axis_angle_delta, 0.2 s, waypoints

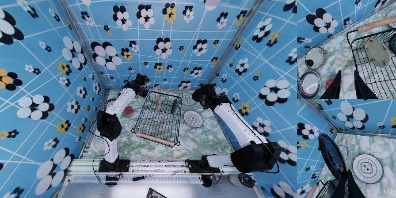R 387 -349 252, 58 -45 -68, -81 -35 -46, 5. L 493 113 223, 58 -19 -79, -48 -87 -14, 30. Camera -47 67 798, 64 1 -77, 1 -100 0

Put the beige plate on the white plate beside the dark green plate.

right position: 4.3 0.0 -1.4; rotation: 0.74 -0.64 0.19 12.6; gripper: 0.0
left position: -1.8 -2.9 -0.7; rotation: -0.87 0.45 -0.18 8.2; gripper: 3.1
